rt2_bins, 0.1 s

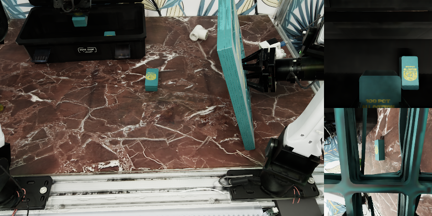R 269 -269 119, 36 86 -37, -4 -38 -93, 50. L 533 195 147, 52 4 -85, 6 -100 -2, 38. Camera -201 -38 563, 62 -3 -78, -4 -100 1

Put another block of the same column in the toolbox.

0 128 128 128 128 128 128 236 131 128 117 128 131 128 185
